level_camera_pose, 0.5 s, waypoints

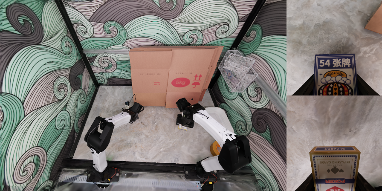R 255 782 387, 7 98 19, 96 -2 -27, 57. L -128 866 501, -23 82 53, 94 4 35, 61. Camera 911, -2 77 64, 100 2 0
R564696347507598519596498473057 L468717375477582553594504535061

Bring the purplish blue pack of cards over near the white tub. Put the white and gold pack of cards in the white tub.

R580694352504597525598501483047 L482708370486575565598499522051
